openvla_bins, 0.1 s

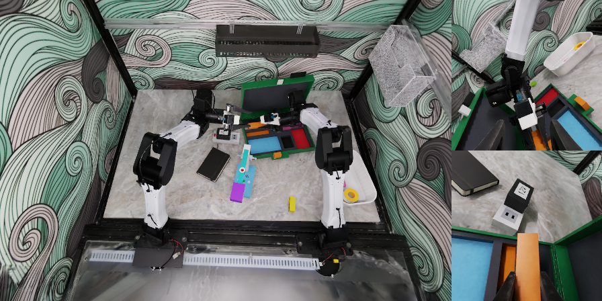R 157 -117 1079, -86 16 49, -13 -99 9, 24. L 85 -119 909, 100 9 3, -9 97 21, 45. Camera 956, -1 -51 -86

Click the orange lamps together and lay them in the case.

128 128 128 128 128 128 31 128 128 128 128 128 128 127
